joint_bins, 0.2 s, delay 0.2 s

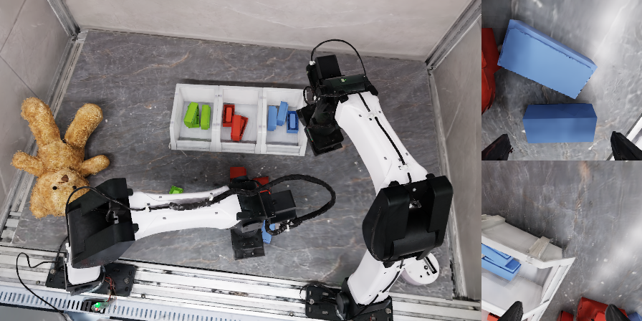R joints 19 108 93 -66 2 82, 373 -189 135, 15 2 -99, -89 -43 -14, 70. L joints -68 115 83 -58 0 8, 137 -46 46, -1 0 -100, -97 -22 1, 88. Camera -28 -41 878, 39 3 -92, 11 -99 2

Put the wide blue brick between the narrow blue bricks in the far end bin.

123 82 94 121 130 64 191 128 129 126 132 128 128 239
